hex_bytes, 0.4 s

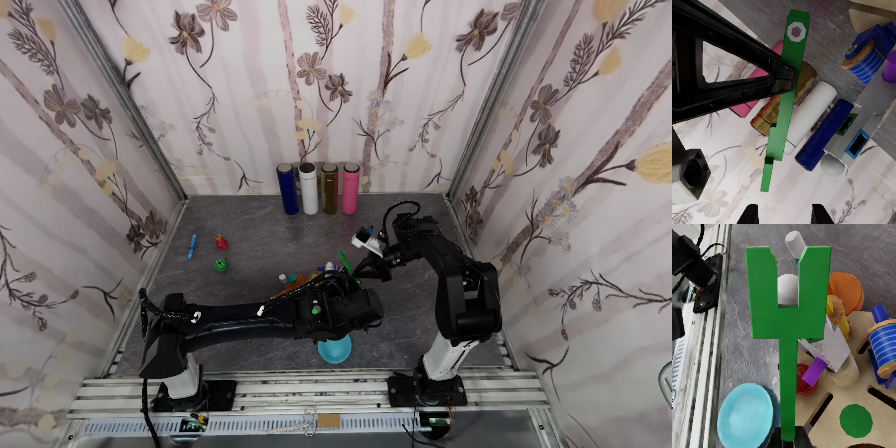R 62 703 406, -85 50 -17, 8 44 89, 6. L 13 644 370, 9 43 90, -75 63 -23, 27. Camera 877, 0 77 64, 100 0 0

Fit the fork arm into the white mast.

800800800800800800FFF8107E480F7FD7EB8D2B98
